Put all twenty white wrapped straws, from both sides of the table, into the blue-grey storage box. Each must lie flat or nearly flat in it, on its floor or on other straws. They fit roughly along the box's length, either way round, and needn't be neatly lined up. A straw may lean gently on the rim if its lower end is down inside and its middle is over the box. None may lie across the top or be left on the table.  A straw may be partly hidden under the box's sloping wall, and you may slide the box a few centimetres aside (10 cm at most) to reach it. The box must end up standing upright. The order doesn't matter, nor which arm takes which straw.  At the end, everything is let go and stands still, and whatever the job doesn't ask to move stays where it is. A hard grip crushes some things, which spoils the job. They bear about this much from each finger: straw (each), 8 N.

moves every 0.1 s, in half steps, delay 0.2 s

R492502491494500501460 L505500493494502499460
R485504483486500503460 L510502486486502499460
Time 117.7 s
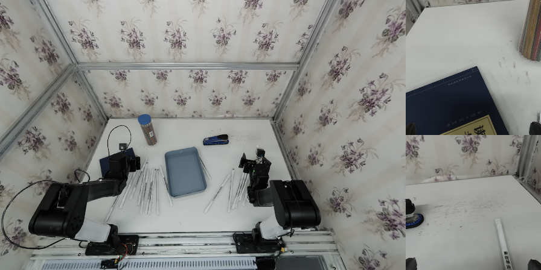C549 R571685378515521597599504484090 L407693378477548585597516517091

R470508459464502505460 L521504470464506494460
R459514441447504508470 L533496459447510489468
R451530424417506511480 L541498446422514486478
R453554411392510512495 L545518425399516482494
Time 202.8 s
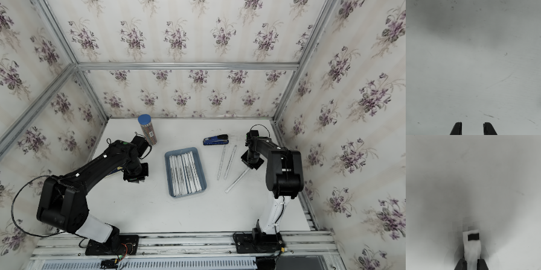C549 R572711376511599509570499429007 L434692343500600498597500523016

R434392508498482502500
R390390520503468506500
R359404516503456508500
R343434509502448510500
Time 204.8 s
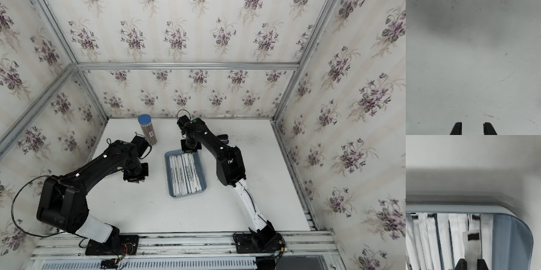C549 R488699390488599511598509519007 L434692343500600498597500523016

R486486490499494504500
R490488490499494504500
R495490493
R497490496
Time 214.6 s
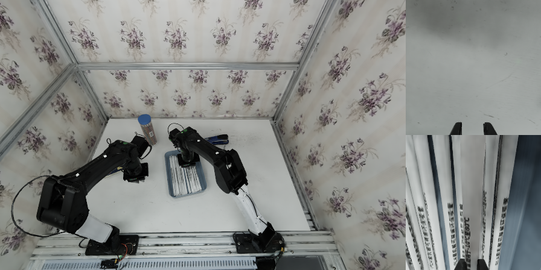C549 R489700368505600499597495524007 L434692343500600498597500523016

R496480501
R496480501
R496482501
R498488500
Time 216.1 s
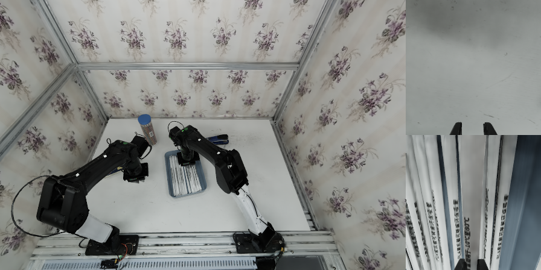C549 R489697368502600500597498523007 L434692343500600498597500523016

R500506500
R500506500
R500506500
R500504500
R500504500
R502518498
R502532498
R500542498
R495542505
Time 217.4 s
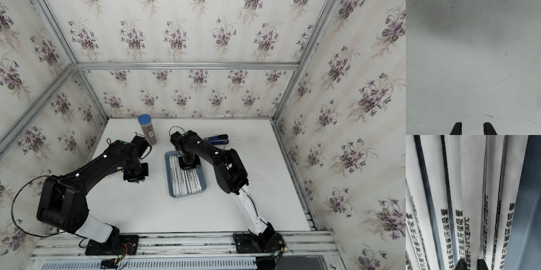C549 R490706367504600498597497523009 L434692343500600498597500523016

R495486505502500502508
R498468502
R523432512500506502500
R547400522502512502500
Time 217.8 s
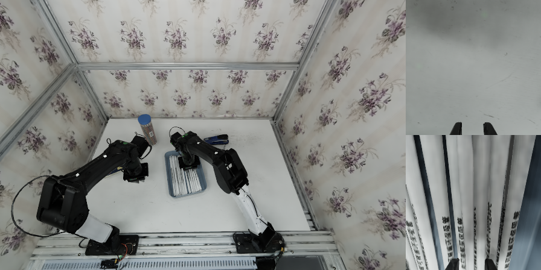C549 R490706367503600499597497523019 L434692343500600498597500523016

R599402539500528502500
R637416548500542500500
R660452550498552498500
R665486547495556497500
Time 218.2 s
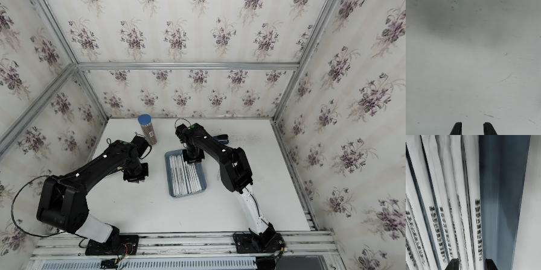C549 R501693374501600501599499510020 L434692343500600498597500523016

R646524540495548495500
R625540540497540496500
R577546531502522498500
R541542525506510499500
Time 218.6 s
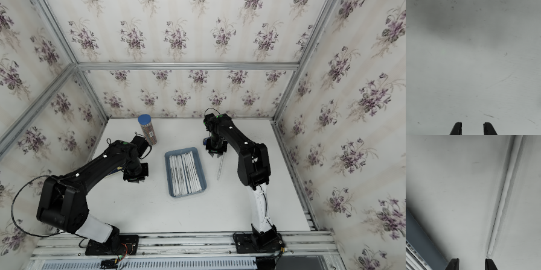C549 R530695381502600495598497478020 L434692343500600498597500523016

R511524518508502501500
R496510513508498501500
R494500513508498499500
R496496509506498499500
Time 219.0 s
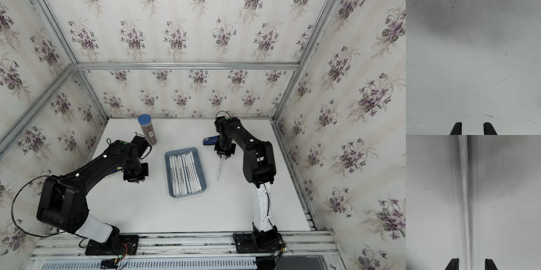C549 R534700383502600496597497474020 L434692343500600498597500523016

R497496505
R498496502
R498496502
R500496500
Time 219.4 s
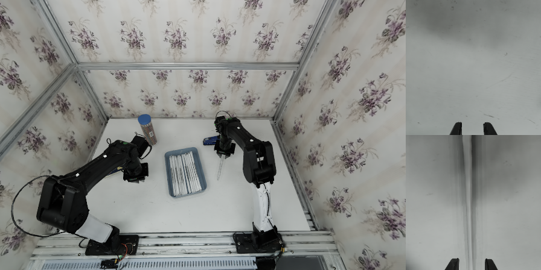C549 R534700384501600498597498474020 L434692343500600498597500523016

hold
hold
hold
hold
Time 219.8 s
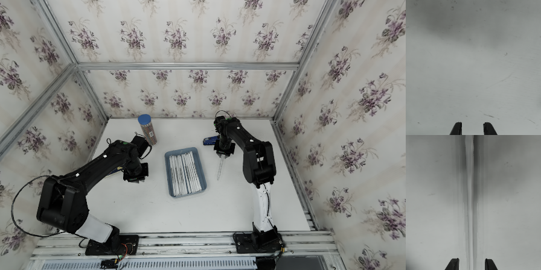C549 R534699384502600499597498475020 L434692343500600498597500523016

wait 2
R498522502
R498542502
R499560504
R497570507500498500500
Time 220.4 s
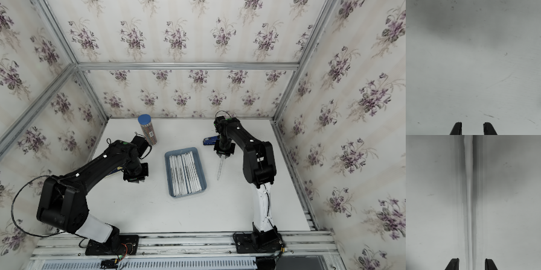C549 R534701384502600498597498475020 L434692343500600498597500523016

R496564511
R496560511
R498552509
R499550504
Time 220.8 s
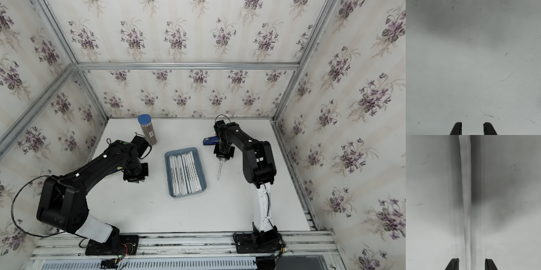C549 R534707384501600501597499475020 L434692343500600498597500523016

R500544500494498499500
R502540498491498498500
R501538496491498498500
R501536494491498498500
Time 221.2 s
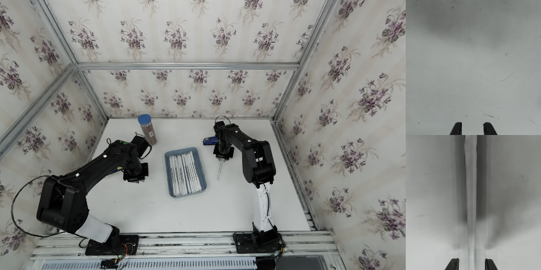C549 R533708385501600502597500475020 L434692343500600498597500523016

R501534496491498498500
R503534493491498498500
R501530496493498497500
R502516498
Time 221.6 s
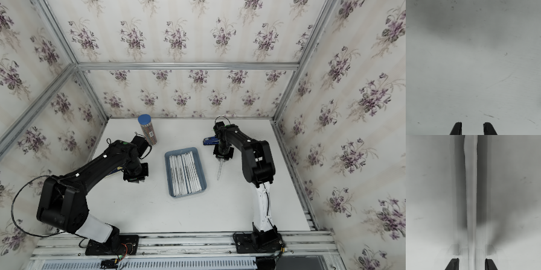C549 R534711385502600500597498475020 L434692343500600498597500523016

R502512498498500500488
R502512498498500500488
R504506497496500499495
R503502495
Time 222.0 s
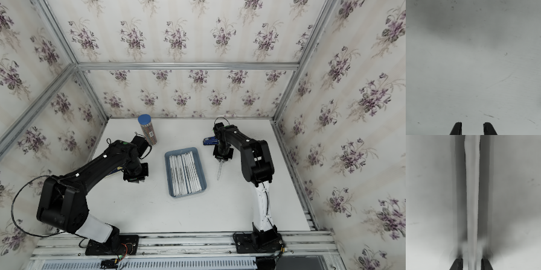C549 R533711385501600500597499476006 L434692343500600498597500523016

R501478496
R501458494
R473420485498494498500
R445390476500486500500
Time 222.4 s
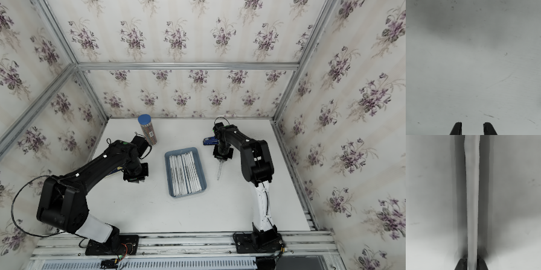C549 R533709385502600499597498476006 L434692343500600498597500523016

R396394456500472500500
R367408439500460500500
R356440427498454500500
R356466427496452499500
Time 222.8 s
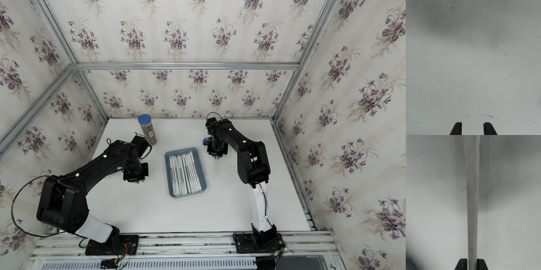C549 R515697380502600501600498493006 L434692343500600498597500523016

R370492436493456497500
R380510443493462497500
R419516456494476499500
R450512471496486501500
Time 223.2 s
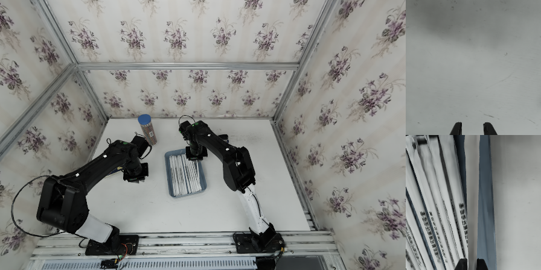C549 R493696371503600501599497517006 L434692343500600498597500523016

R479500486496494501500
R494492501
R496488503
R500488500
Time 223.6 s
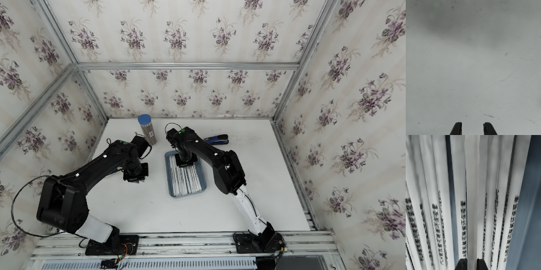C549 R486699367504600500597496524006 L434692343500600498597500523016

R500488498
R500490500
R498490500
R500494500
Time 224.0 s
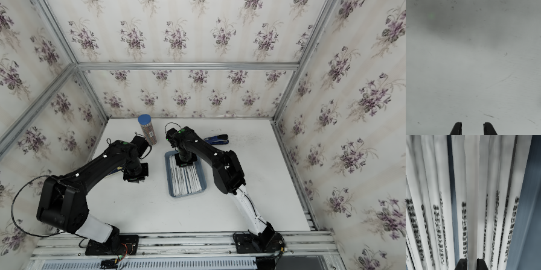C549 R486698367504600500597496524006 L434692343500600498597500523016

hold
hold
hold
hold
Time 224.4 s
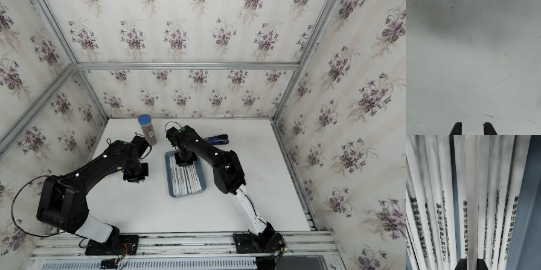C549 R486697367503600499597498523006 L434692343500600498597500523016

hold
R502514498
R501528496
R500540498
R494542503
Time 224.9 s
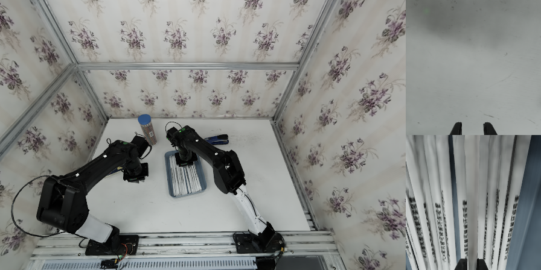C549 R487700366504600498597497523006 L434692343500600498597500523016

R489530508507500505500
R490522510507500507500
R488510510507500507509
R490500510507500507509
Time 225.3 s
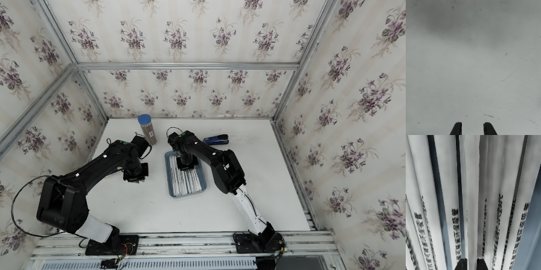C549 R488707366505600496597496523006 L434692343500600498597500523016

R492476510507500505505
R493458507505500505500
R517424505505502503500
R542396505505500503500
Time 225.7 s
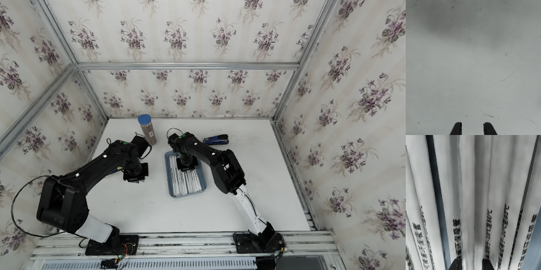C549 R487707366504600497597496523015 L434692343500600498597500523016

R600402500
R642410498507500505500
R664432494507500505500
R653454502509496506500
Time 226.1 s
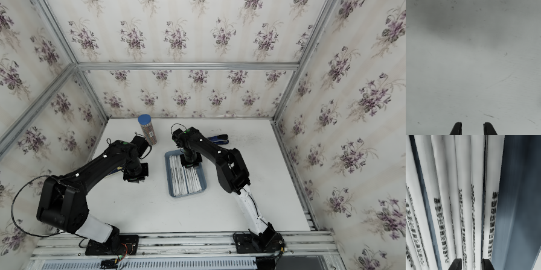C549 R504696365505600495598496521015 L434692343500600498597500523016

R601472510511492506500
R565482508511490506500
R527484511513490506500
R505482507513492504500
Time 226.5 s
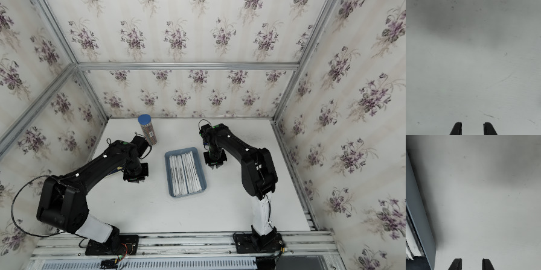C549 R523694365504600494598497519015 L434692343500600498597500523016

R496480509513494504500
R495478507511496504500
R497478507511498502500
R497478505511498502500
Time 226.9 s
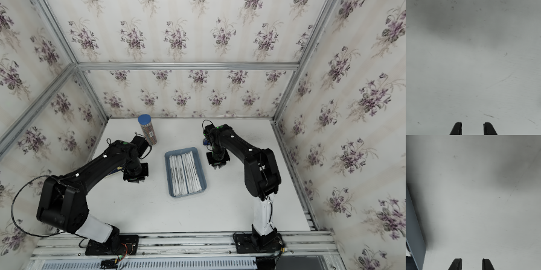C549 R524694365503600495598498522015 L434692343500600498597500523016

R497480505509498502500
R501488504
hold
R500504502
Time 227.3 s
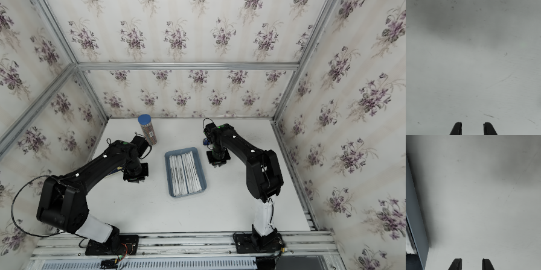C549 R524691366501600499597499522015 L434692343500600498597500523016

R500504500
hold
hold
hold
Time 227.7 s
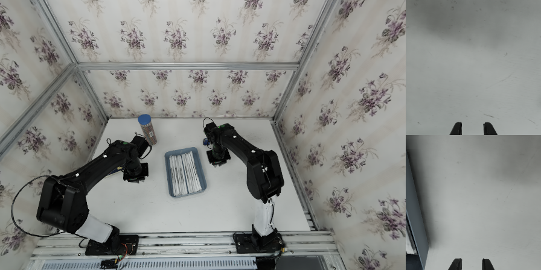C549 R524691366502600500597499522015 L434692343500600498597500523016

hold
hold
hold
hold
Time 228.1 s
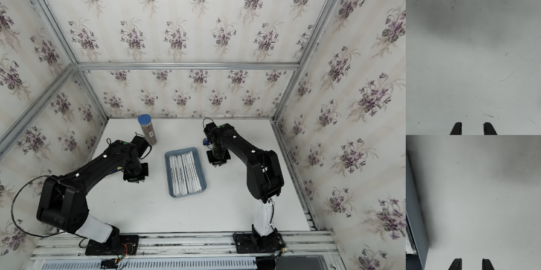C549 R524691366502600500597499523015 L434692343500600498597500523016

hold
hold
hold
hold
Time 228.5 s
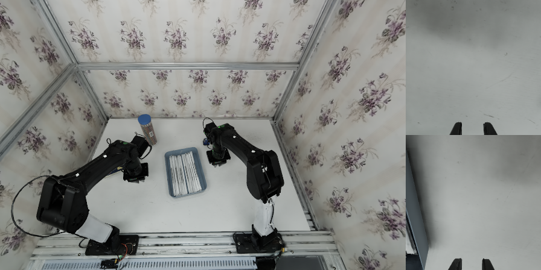C549 R524691366502600500597499523015 L434692343500600498597500523016

hold
hold
hold
hold
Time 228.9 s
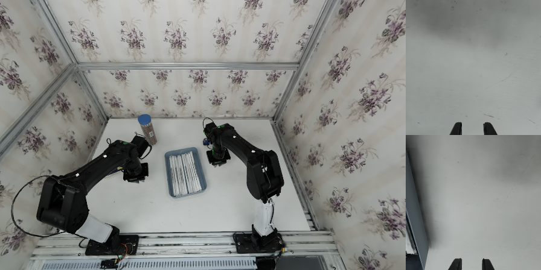C549 R524691366502600500597499523015 L434692343500600498597500523016

done
